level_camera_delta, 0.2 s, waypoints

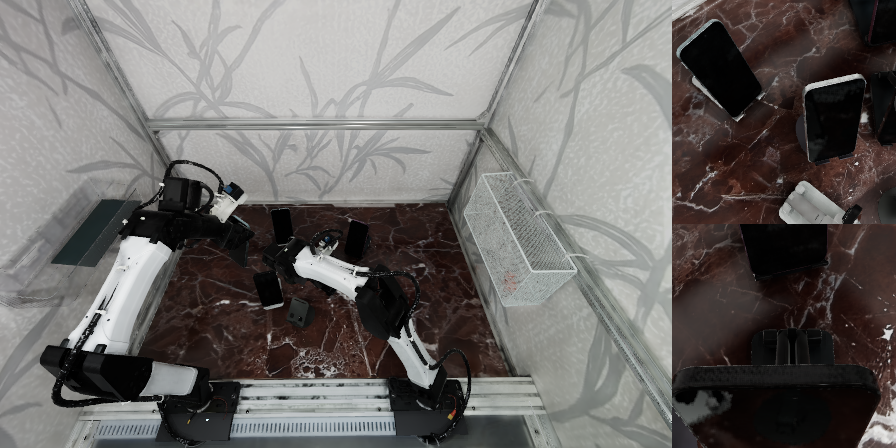R -32 755 456, 41 74 53, 78 2 -62, 93. L -254 570 467, 43 72 55, 79 0 -61, 71. Camera 890, 0 76 64, 100 0 0

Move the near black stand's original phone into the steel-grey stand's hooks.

R508513526496498503501 L500501500500500500485
